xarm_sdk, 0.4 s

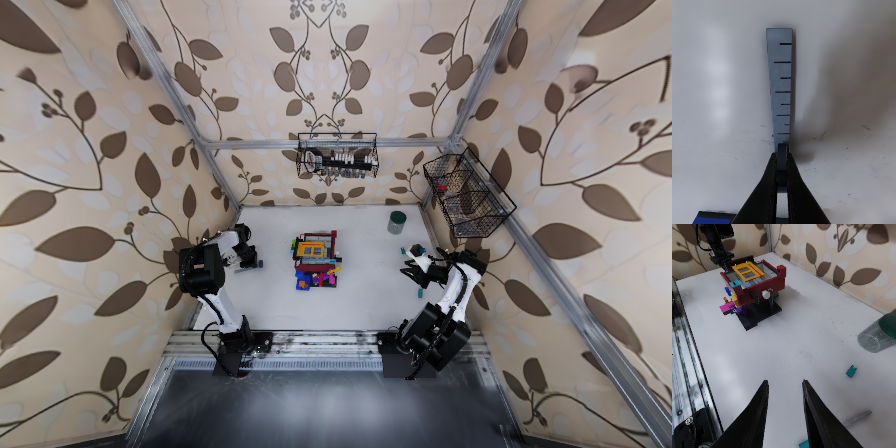R 214 -307 213, 51 66 -56, 79 -61 -1, 34. L 327 353 28, 1 -3 -100, 97 26 0, 9. Camera -140 -64 896, 64 2 -77, 1 -100 -2
right.set_servo_cartesian([213.6, -307.0, 213.4, -179.1, -56.1, 51.3])
right.set_gripper_position(308)
left.set_servo_cartesian([327.1, 353.2, 27.8, 179.9, 1.7, 105.2])
left.set_gripper_position(78)

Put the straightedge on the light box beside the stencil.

right.set_servo_cartesian([210.9, -314.0, 203.8, -176.5, -53.0, 46.7])
right.set_gripper_position(378)
left.set_servo_cartesian([326.6, 353.0, 24.8, 180.1, 1.6, 105.0])
left.set_gripper_position(212)
